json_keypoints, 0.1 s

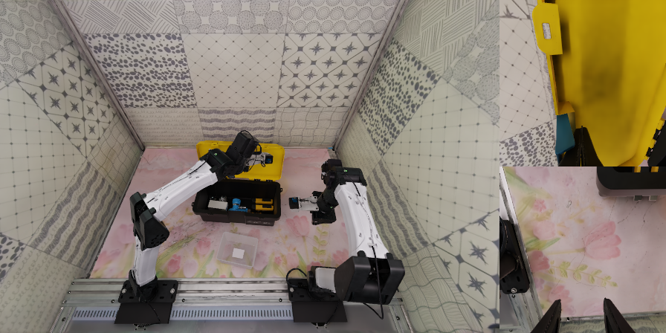R 199 -298 202, 1 14 -99, 100 -9 0, 42. L 429 -40 300, 83 -10 -54, -54 7 -84, 2. Camera -126 -63 882, 64 0 -77, -1 -100 0
{"right": {"points": [197.4, -314.2, 320.5, 167.6, -294.9, 201.7, 229.4, -300.7, 201.5]}, "left": {"points": [329.1, -28.1, 365.4, 423.1, -39.1, 290.8, 435.1, -40.6, 309.5]}}

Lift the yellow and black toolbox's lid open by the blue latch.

{"right": {"points": [197.3, -314.3, 320.6, 167.8, -294.9, 201.9, 228.9, -300.7, 201.6]}, "left": {"points": [317.6, -26.6, 361.5, 401.1, -36.5, 270.4, 434.5, -40.6, 322.7]}}
